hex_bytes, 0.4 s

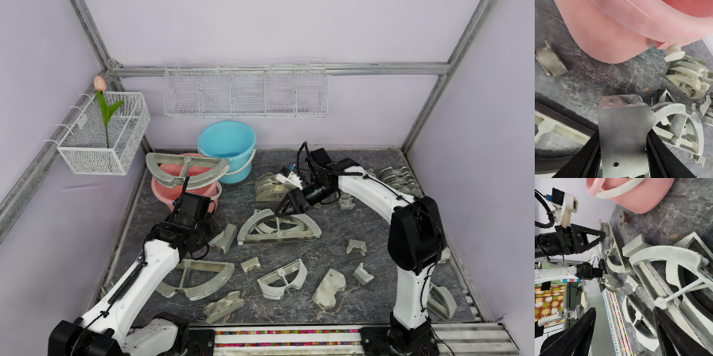R 45 693 437, -82 51 -27, 33 79 51, 68. L -173 726 398, 8 83 55, 77 -40 50, 49. Camera 864, 0 77 64, 100 0 0

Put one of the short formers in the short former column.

80080080080080080040E637A3984362B812B25F0E
